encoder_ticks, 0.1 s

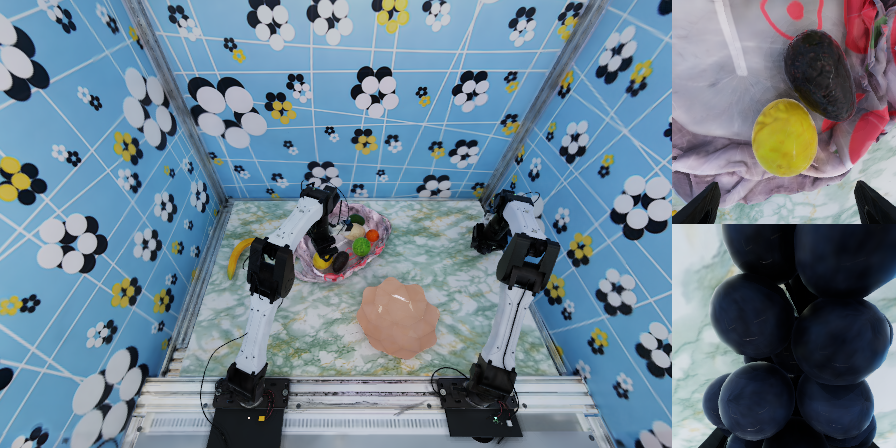R joints -19 140 126 -72 -1 -2, 461 -462 45, 5 0 -100, -31 -95 -1, 58. L joints -23 134 127 -83 0 40, 415 127 102, -1 0 -100, -89 -45 1, 93. Camera -123 72 888, 64 0 -77, 0 -100 -1
1833,3645,3477,1224,2032,2031,58,1788,3567,3491,1101,2049,2503,93

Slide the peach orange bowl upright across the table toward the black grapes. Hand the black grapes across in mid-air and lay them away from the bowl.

1838,3654,3463,1205,2041,2041,18,1789,3574,3498,1100,2051,2502,93
